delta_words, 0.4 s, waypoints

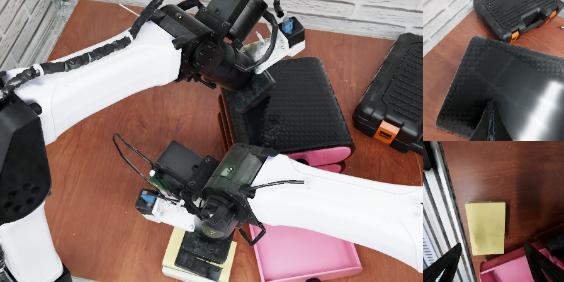R -5 674 240, -16 98 7, 29 -2 96, 92. L 94 566 459, 56 79 27, 44 0 -90, 0. Camera 766, 1 84 54, 100 -1 0

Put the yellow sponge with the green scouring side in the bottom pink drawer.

R left 3 down 8 near 5 tipnear 2 tipright 1 open 1 L left 2 down 11 near 3 tipnear 1 tipleft 2
